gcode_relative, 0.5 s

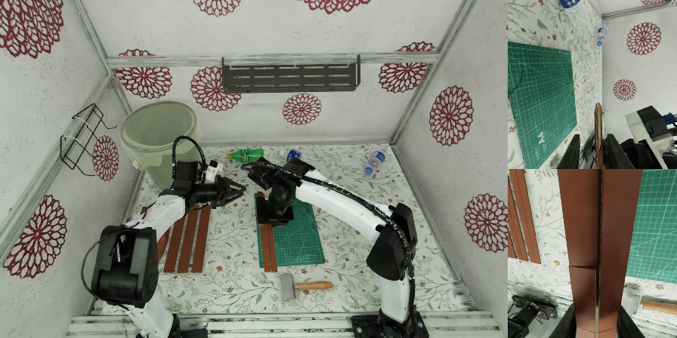R 270 17 172, 0 24 -97, -1 -97 -24, 36. L 382 90 189, 23 -91 -35, -5 -37 93, 25. Camera -104 68 878, 64 -3 -77, -7 -100 -2

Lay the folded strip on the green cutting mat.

T1 G91 G1 X38.1 Y-16.9 Z-43.7 A-6.9 B-0.4 C0.0 S29.7
T2 G91 G1 X42.6 Y7.0 Z-25.0 A11.1 B3.2 C-4.3 S24.9
